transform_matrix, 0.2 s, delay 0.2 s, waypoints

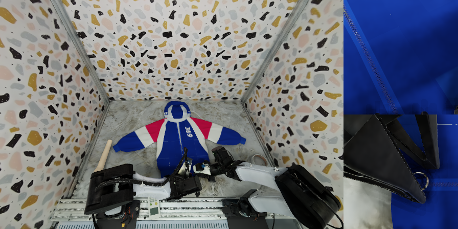R 147 -86 31, -5 79 -61, 100 6 0, 10. L 161 -26 36, 64 -30 -71, -42 -91 0, 31. Camera -62 59 790, 65 -1 -76, -1 -100 1
right matrix: -0.036 0.998 -0.047 0.147 0.612 0.059 0.789 -0.086 0.790 -0.001 -0.613 0.031; gripper: 0.010
left matrix: 0.643 -0.416 0.643 0.161 -0.294 -0.909 -0.295 -0.026 0.708 0.001 -0.707 0.036; gripper: 0.031

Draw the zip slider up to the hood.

right matrix: -0.036 0.998 -0.042 0.146 0.610 0.055 0.790 -0.086 0.791 0.003 -0.611 0.031; gripper: 0.000
left matrix: 0.649 -0.428 0.629 0.162 -0.305 -0.904 -0.300 -0.027 0.697 0.003 -0.717 0.032; gripper: 0.032
